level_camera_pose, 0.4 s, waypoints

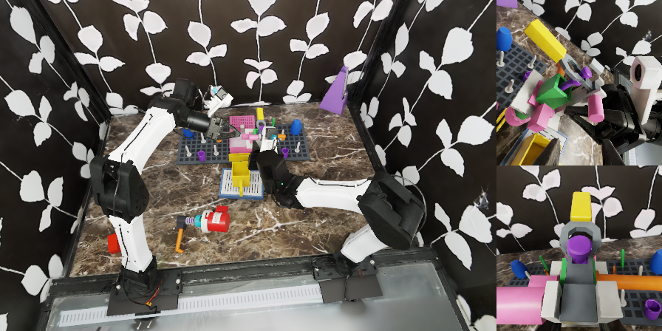R 29 670 524, -19 21 96, 97 21 14, 30. L -49 615 526, 91 41 -2, 25 -59 -76, 34. Camera 880, -1 84 55, 100 1 0
R507668381481521596597521514030 L488654382591541498525441424034

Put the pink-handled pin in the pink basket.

R507668381481521596597521514000 L489652380592540497524440424033
